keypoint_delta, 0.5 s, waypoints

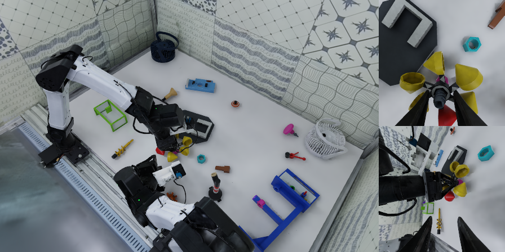R -111 751 429, 13 39 91, 36 84 -41, 43. L -63 805 541, 33 94 10, 27 1 -96, 43. Camera 856, 0 79 62, 100 0 0

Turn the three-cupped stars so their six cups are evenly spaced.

R501500500500504499497496503 L495484500500498502502500493
